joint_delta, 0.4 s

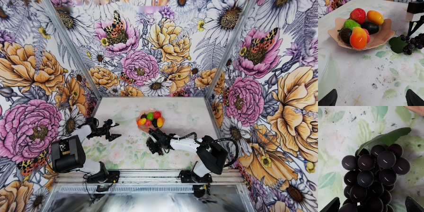R joints 52 87 44 -20 -5 15, 193 -27 46, 21 42 -89, 65 -74 -20, 85. L joints 19 87 46 -43 65 82, 281 240 127, 33 -85 -42, -93 -37 1, 94. Camera -131 -58 889, 65 0 -76, 0 -100 0

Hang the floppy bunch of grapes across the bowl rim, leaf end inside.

R506527490534496503501 L500500500500500500499
